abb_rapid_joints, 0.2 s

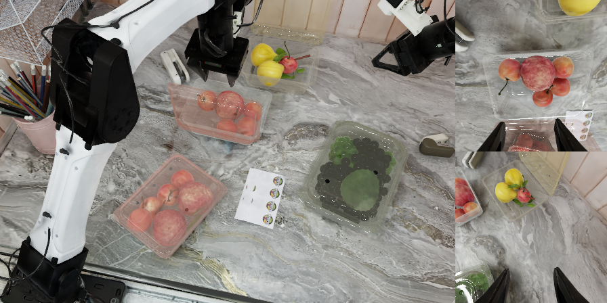R joints 4 122 112 -52 -31 -43, 508 -187 179, 37 54 -76, 81 -58 -2, 50. L joints -24 130 128 -83 -1 -18, 422 123 142, 10 -1 -100, -11 -99 0, 51. Camera -111 6 720, 53 10 -84, 19 -98 1
T_ROB_R: MoveAbsJ [4.0,121.7,112.3,-51.8,-31.1,-42.7], vmax, fine, tool0;
T_ROB_R: g_MoveTo 49.7;
T_ROB_L: MoveAbsJ [-23.7,130.2,128.5,-83.1,-1.5,-17.7], vmax, fine, tool0;
T_ROB_L: g_MoveTo 50.7;

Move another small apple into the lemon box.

T_ROB_R: g_MoveTo 49.5;
T_ROB_L: MoveAbsJ [-23.7,130.9,128.6,-83.0,-1.8,-17.6], vmax, fine, tool0;
T_ROB_L: g_MoveTo 50.3;
